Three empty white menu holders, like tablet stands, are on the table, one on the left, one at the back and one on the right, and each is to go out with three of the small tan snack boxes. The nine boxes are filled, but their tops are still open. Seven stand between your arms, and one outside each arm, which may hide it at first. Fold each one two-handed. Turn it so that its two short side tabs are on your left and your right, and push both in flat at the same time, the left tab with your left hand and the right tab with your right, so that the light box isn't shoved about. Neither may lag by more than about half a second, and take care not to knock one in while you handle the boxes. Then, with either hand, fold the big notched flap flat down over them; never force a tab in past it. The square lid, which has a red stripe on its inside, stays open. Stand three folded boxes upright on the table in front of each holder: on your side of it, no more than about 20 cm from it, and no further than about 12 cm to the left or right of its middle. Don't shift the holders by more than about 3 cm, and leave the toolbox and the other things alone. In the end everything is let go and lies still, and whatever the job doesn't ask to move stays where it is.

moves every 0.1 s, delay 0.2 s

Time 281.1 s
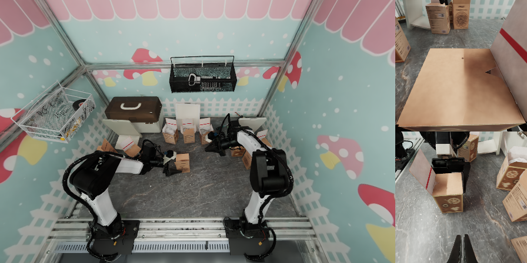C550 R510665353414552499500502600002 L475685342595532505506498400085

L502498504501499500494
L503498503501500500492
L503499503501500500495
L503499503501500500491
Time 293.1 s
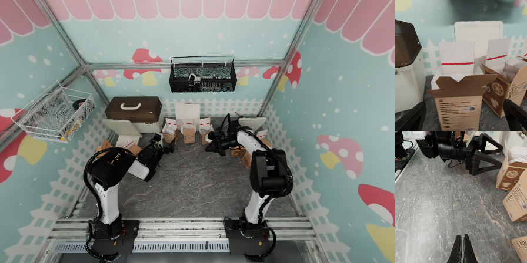C550 R510665353414552499500502600002 L453671382531497595595501469093

L494525500493497501500
L495522500494497501500
L496517500495497501500
L497509499497498501500
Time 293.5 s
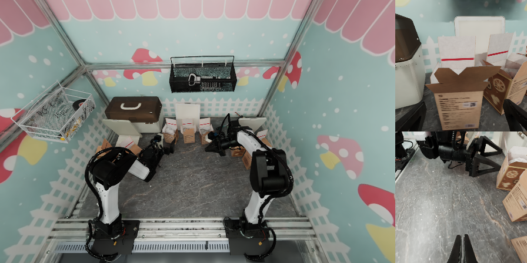C550 R510665353414552499500502600002 L453674382530500595595501470093

L498503499
L499501499
hold
hold
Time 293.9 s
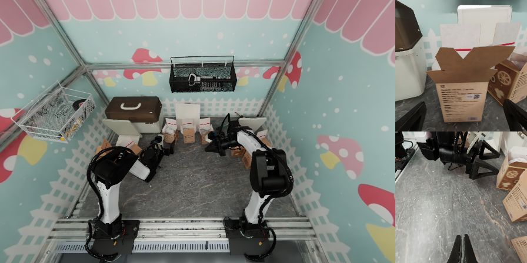C550 R510665353414552499500502600002 L452677382528504596596501472093

hold
L501503509
L503505519499502500500
L504508528
L504509531
L502510527
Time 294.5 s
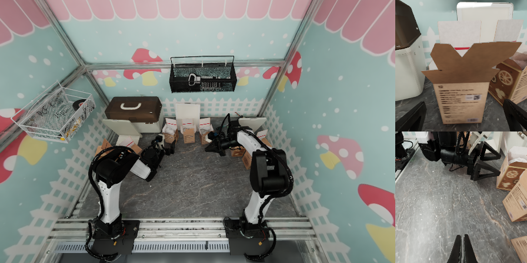C550 R510665353414552499500502600002 L453678384528504596596501472093

L502509522499500500500
L502506515
L501503511
L501500505501500500489
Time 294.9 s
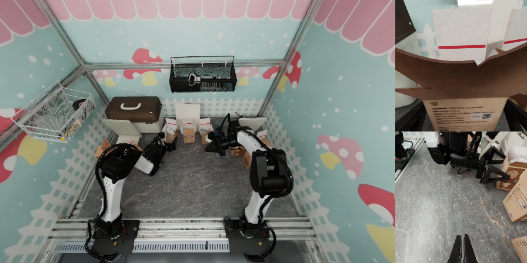C550 R510665353414552499500502600002 L454681392528505596596500471093

L502499502502500500489
L502499502502500500487
L500499503502500500493
L500498503502500499492
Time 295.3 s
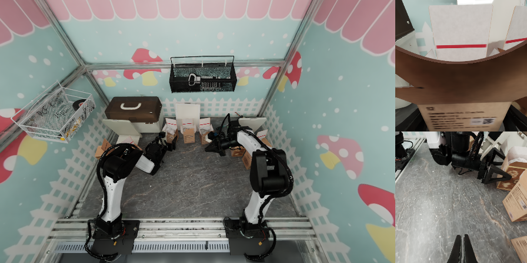C550 R510665353414552499500502600002 L455682393528506596596500471081

L500496503
L500496503503500499492
L501496503503500499493
L501495503502500499493
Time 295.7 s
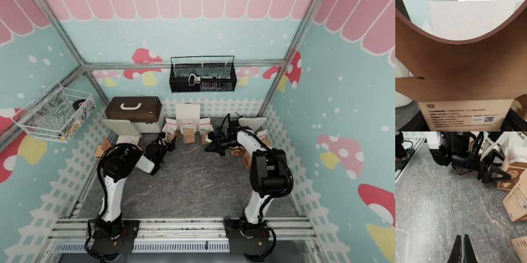C550 R510665353414552499500502600002 L454682393528506596596500472073

L500496503502500500494
L500496502501500500504
L500495503
L501494503
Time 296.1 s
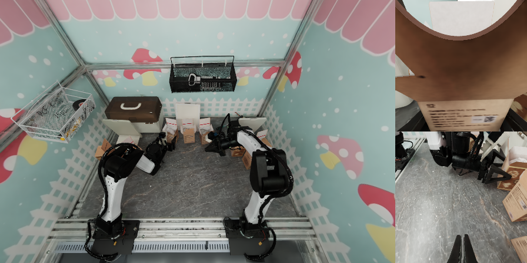C550 R510665353414552499500502600002 L455682393528505596596500472073

L500487502
L500480500500500500500
L499473499
L499467499502500500500
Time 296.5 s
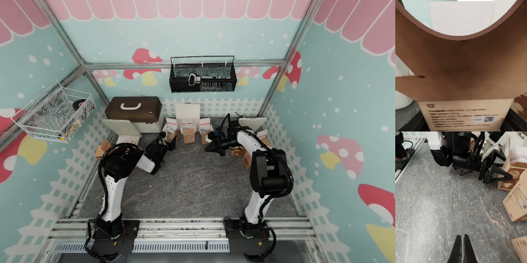C550 R510665353414552499500502600002 L455682394528505596596500472073

L499469499503500499500
L499474499504500499500
L499480498503500499500
L498481498503500499500
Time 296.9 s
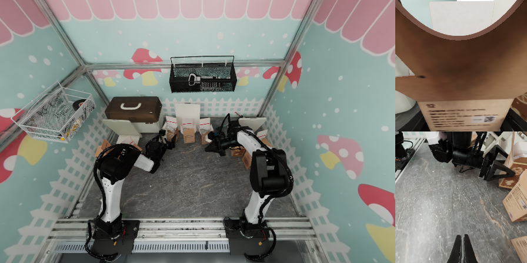C550 R510665353414552499500502600002 L455679394528507596596500472073

L499480498504500499500
L499479498504500498500
L499480498504500498500
L499486499503500499500
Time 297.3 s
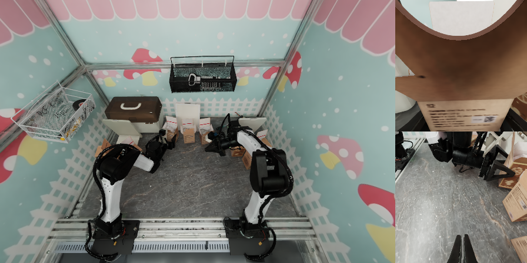C550 R510665353414552499500502600002 L455678394528507596596500472073

L499495499
hold
L500502499
hold
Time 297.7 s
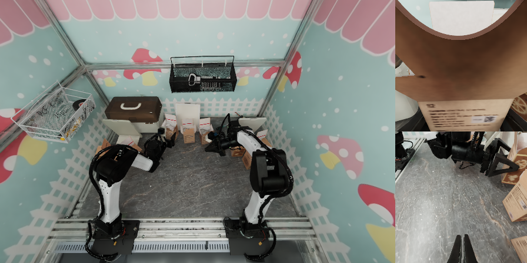C550 R510665353414552499500502600002 L455674394528504596596500472073

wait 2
L495499490501496500490
L490498480501492499490
L488498470501490499490
L490491466502489499490
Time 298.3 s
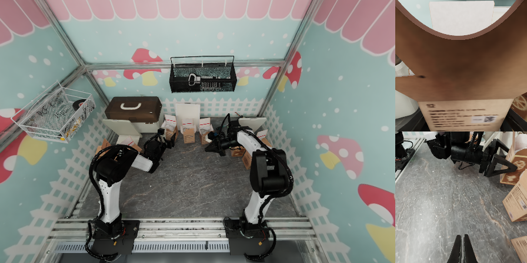C550 R510665353414552499500502600002 L454675392527505596596500473073

L496487466504489498490
L500487466504489498490
L507491467503489499490
L511494468501489499490
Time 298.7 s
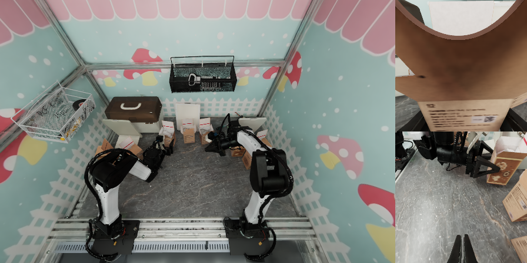C550 R510665353414552499500502600002 L452676380520507598598501480073

L514496470501489499490
L515498472501489500490
L517498474500489500490
L519499476500489500490
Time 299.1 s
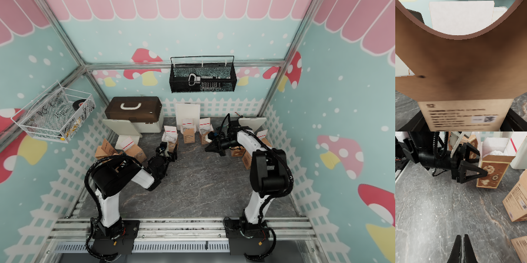C550 R510665353414552499500502600002 L459675369514505599599502486073

L520500476499489501490
L521501476499488501490
L520506474498489502490
L519511471498489503490
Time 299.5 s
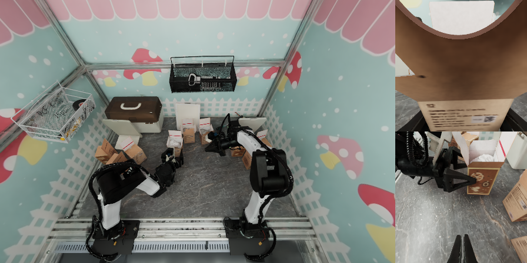C550 R510665353414552499500502600002 L468673360509503600600502491073

L516516473497491503490
L515519476498493503490
L508522485498495502490
L505523492499496501490
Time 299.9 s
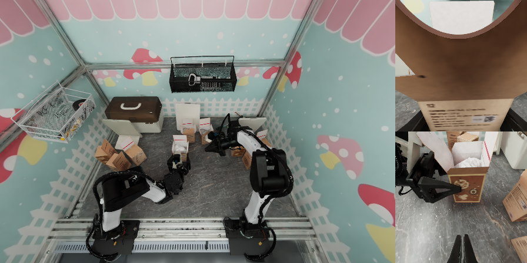C550 R510665353414552499500502600002 L477671350504501600600500496073

L501523498499497501490
L501523499499497501490
L501523499498498502490
L502524499498499503490
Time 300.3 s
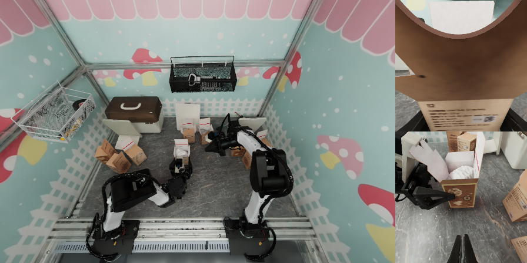C550 R510665353414552499500502600002 L478675347502501600600500498073

L502522499498499503490
L502520499498499503490
L502518499498499503522
L502517499498499503522
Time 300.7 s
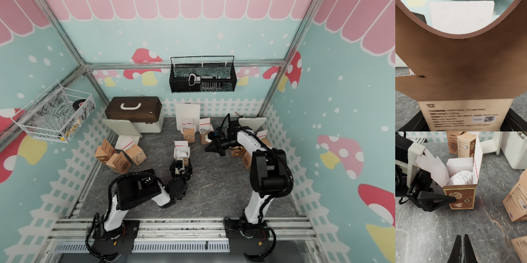C550 R510665353414552499500502600002 L478679347501501600600500499073

L499516497497499505516
L495519495495498509500
L491517485493497512500
L488514475493497514500
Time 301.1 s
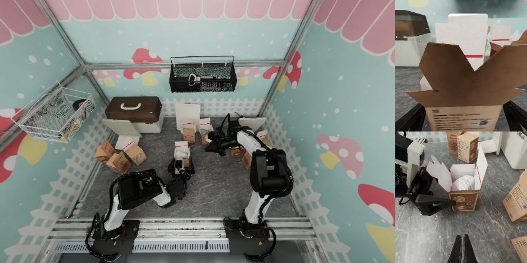C550 R510665353414552499500502600002 L478678348500500600600497500093

L493506468493500513500
L499499467495502510500
R496504500 L503501467493509509500
R492508499 L504507467491516509500
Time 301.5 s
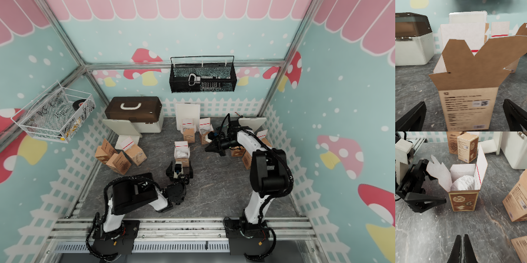C550 R510665353414552499500502600002 L476677340501502600600502499093

R489510498 L498513471489521510460
R487509499 L496516476488524510460
R485507500 L495521480487526511460
R484506502501501499500 L496524482486528511460
